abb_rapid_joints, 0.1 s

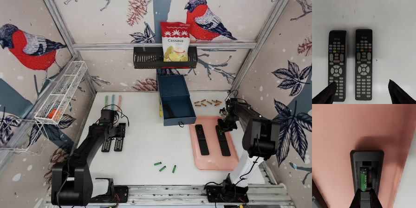R joints -10 110 79 -59 0 -8, 344 -370 51, -1 1 -100, -5 -100 -1, 16. L joints -1 75 49 -37 0 -1, 309 297 108, 45 0 -89, 0 -100 0, 80. Camera -116 53 880, 64 1 -77, 0 -100 -1
T_ROB_R: MoveAbsJ [-10.2,109.7,79.3,-59.2,0.2,-8.2], vmax, fine, tool0;
T_ROB_R: g_MoveTo 16.1;
T_ROB_L: MoveAbsJ [-1.5,74.6,49.1,-36.7,0.1,-1.2], vmax, fine, tool0;
T_ROB_L: g_MoveTo 79.6;

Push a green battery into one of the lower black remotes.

T_ROB_R: MoveAbsJ [-9.7,109.5,79.5,-59.8,1.3,-7.5], vmax, fine, tool0;
T_ROB_R: g_MoveTo 14.8;
